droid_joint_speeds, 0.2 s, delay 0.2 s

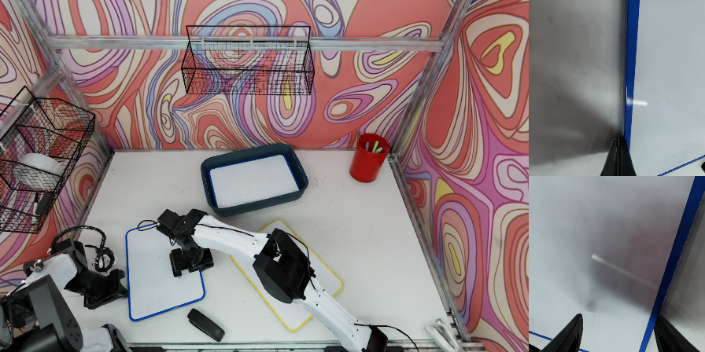R joints 60 144 127 -64 -11 38, 231 164 21, -8 22 -97, 38 -90 -23, 64. L joints 31 76 33 -50 17 14, 166 341 13, 11 -29 -95, 29 -90 31, 0. Camera -140 -53 883, 65 0 -76, 0 -100 0

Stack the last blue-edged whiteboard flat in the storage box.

[0.08, -0.47, -0.89, 0.86, 0.24, 0.12, 0.35, 0.00, 0.00, 0.00, 0.00, 0.00, 0.00, 1.00]
